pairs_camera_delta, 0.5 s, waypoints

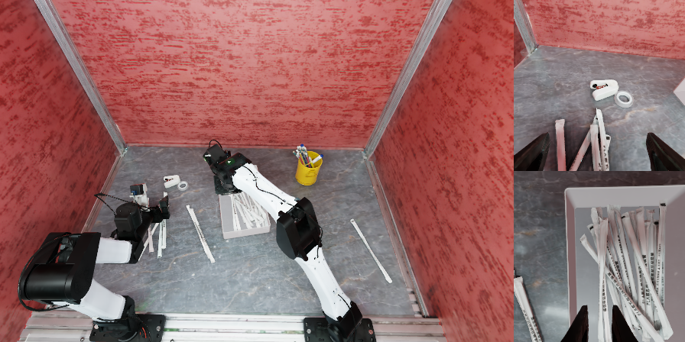R -96 63 945, -8 27 96, 98 -13 12, 19. L -369 104 938, -1 -51 86, 100 -6 -3, 89. Camera 894, 1 -63 -78

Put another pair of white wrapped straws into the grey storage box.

R: position x=-92 y=+128 z=-61 rotation rx=-9.3 ry=-8.3 rz=-15.9 grip=+1 | L: position x=+0 y=+0 z=+0 grip=+1
